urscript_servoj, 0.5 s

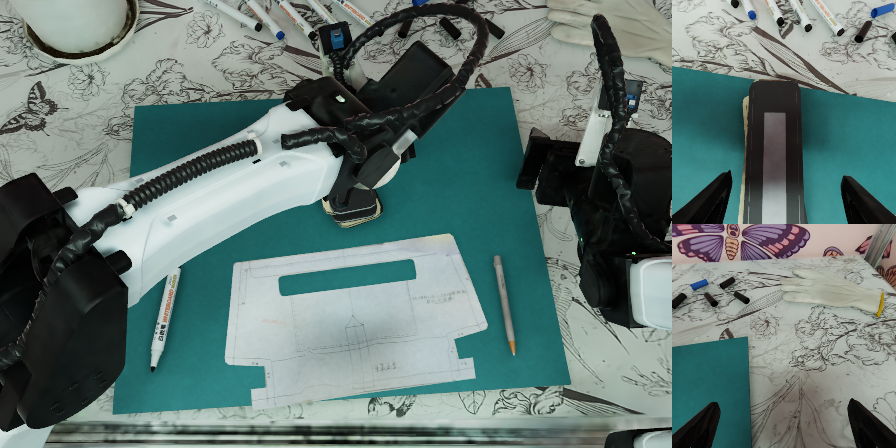R joints -1 89 22 38 10 5, 375 -331 80, 86 -17 -47, -19 -98 1, 92. L joints -53 131 110 -44 -30 -55, 397 -66 95, 61 2 -79, 14 -99 8, 78. Camera 23 -24 712, 39 -3 -92, -7 -100 0
servoj([-0.0108, 1.5465, 0.3787, 0.6709, 0.1665, 0.0849]) # right
rq_move(0) # right
servoj([-0.9246, 2.2874, 1.9122, -0.7622, -0.5310, -0.9513]) # left
rq_move(40) # left

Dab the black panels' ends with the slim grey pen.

servoj([-0.9221, 2.3068, 1.9087, -0.7641, -0.5348, -0.9546]) # left
rq_move(38) # left
